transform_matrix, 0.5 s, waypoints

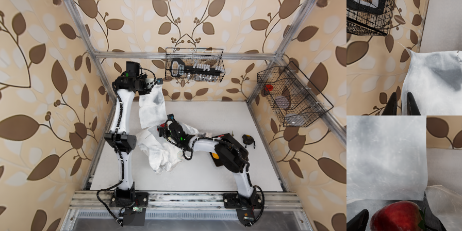R 408 126 116, 77 51 -38, 45 -86 -24, 90. L 533 207 345, 69 -34 -64, -71 -16 -68, 12. Camera -122 69 890, 62 0 -78, 1 -100 0
right matrix: 0.450 0.452 0.770 0.408 -0.012 -0.859 0.511 0.126 0.893 -0.239 -0.381 0.116; gripper: 0.090
left matrix: -0.125 -0.711 0.692 0.533 -0.928 -0.163 -0.336 0.207 0.352 -0.684 -0.639 0.345; gripper: 0.012

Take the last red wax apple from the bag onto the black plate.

right matrix: 0.362 0.553 0.751 0.392 0.180 -0.832 0.525 0.133 0.914 -0.055 -0.401 0.109
left matrix: -0.063 -0.724 0.687 0.537 -0.959 -0.147 -0.242 0.226 0.276 -0.674 -0.685 0.328; gripper: 0.000
